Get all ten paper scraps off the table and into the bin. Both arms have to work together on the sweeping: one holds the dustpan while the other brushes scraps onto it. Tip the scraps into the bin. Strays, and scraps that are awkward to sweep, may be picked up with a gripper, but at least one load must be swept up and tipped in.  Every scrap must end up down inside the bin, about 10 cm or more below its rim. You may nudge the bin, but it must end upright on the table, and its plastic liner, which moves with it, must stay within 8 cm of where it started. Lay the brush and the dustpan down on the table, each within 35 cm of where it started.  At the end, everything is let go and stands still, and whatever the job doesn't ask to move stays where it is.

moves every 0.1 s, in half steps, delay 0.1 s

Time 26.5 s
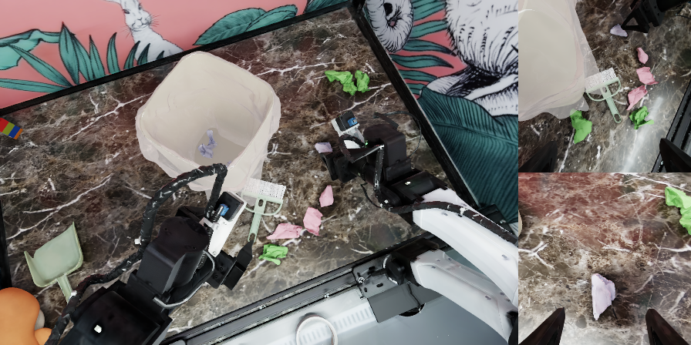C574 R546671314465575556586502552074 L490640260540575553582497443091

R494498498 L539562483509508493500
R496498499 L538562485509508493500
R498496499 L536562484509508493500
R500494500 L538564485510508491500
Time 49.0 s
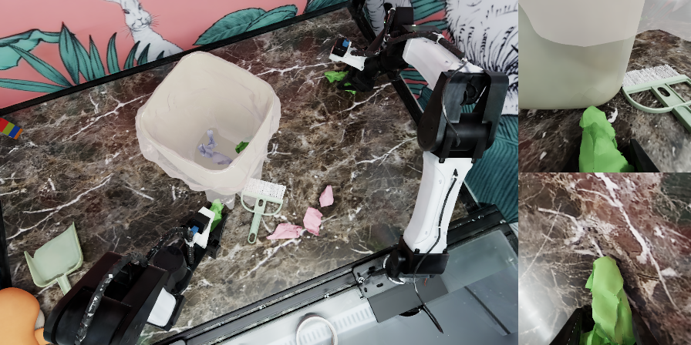C574 R558686372450585514532503595039 L477686276544531584589495455035

R503502497498500499490 L501502498500502500490
R503502497498500499495 L498502499500500500495
R503502497498500499495 L498502499500500500495
R506488496498500499495 L493490484500502500495
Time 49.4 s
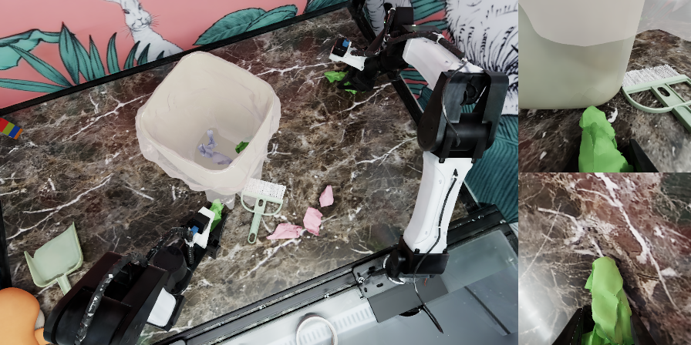C574 R558686372450585514532503595038 L477686276544531584589495455035

R511476494498500499505 L485478468500502500505
R513450494 L479450462
R514424497 L479424466
R517400505506500500500 L482406476
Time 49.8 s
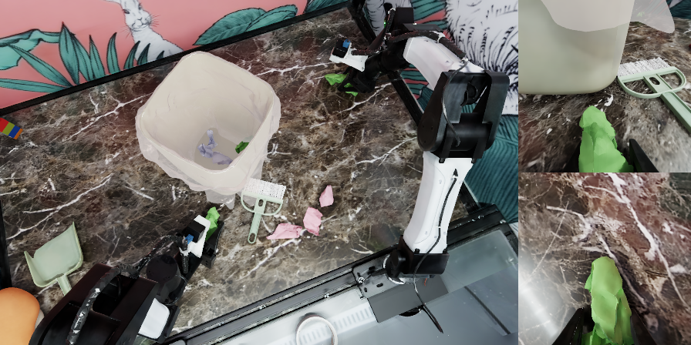C574 R559684369450586508532510594038 L474677269545529585589495455035

R519382512511500500500 L481416471
R515398512515500500500 L486468475490500505500
R507418509515498500500 L491512479483500506500
R504438506514498501500 L494542487479500509500
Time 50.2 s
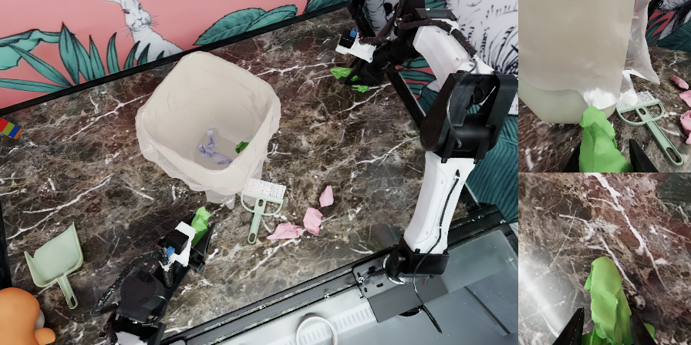C574 R561677369450586508532510594038 L472666267545524586589495454035

R503448510514498501500 L497534492484500507500
R503448514515498500500 L496510499494500504500
R504448517517498500500
R502452516515498500500 L499494504
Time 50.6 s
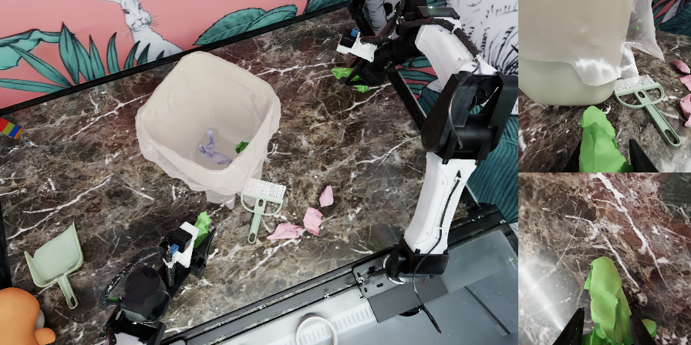C574 R561675369450586508532510594038 L472671265545534583589493455035

R502460516513500501500 L500486506506500500500
R502476511508500501500 L500484506506500500500
R500496504 L500486506506500500500
R499506502 L500488506
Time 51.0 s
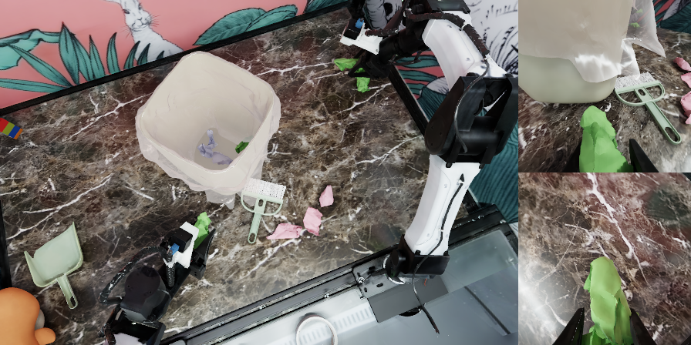C574 R562669371450586513531504595038 L471671265544533583589494455035

R497508501 L500494504
R497508501 L502496505
R497506501 L502496505
R497506501 L502494505
R497506501 L500496504
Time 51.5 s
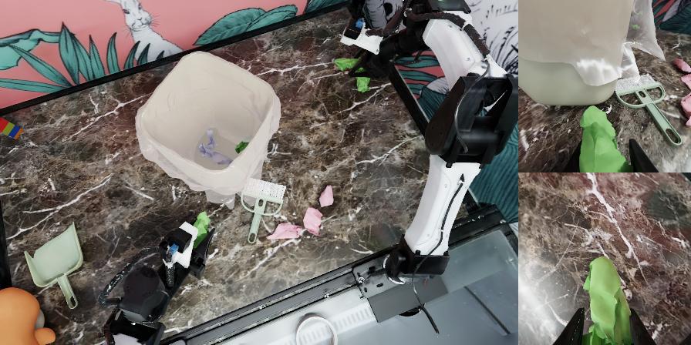C574 R562669371450586513531504595037 L471670266544532584589495455035

R497506501 L501496503
R497506501
R497506501
R497506501
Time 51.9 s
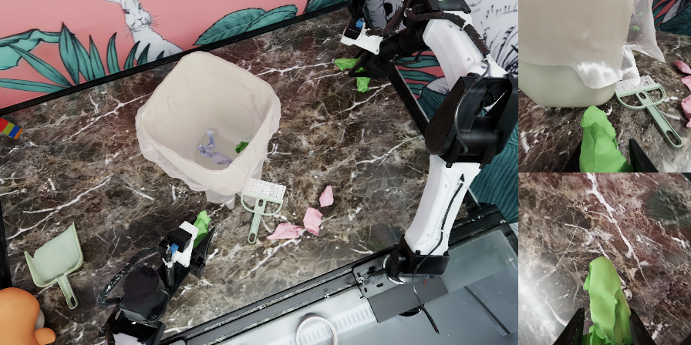C574 R561669371450586513531503595037 L471670266544532584589495455035

R497506501
R498506499
R498506499
R498506499
R498506499
R478482485499504502500 L485472490506500491500
R460458471501508503500 L471442480513500484500
R437424452501512503500 L452408464519502473500
R415380443507514503500 L448404445517508468500
